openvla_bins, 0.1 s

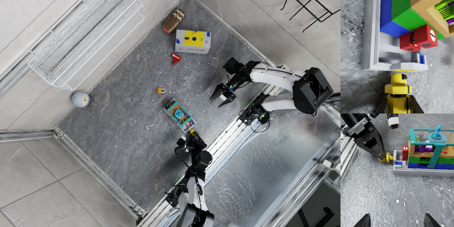R 240 -64 841, -63 68 37, -72 -69 5, 60. L 135 120 897, -3 -77 64, 52 -56 -65, 23. Camera 928, 0 -7 -100

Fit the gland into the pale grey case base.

128 128 128 128 128 128 158 128 128 128 128 128 128 0
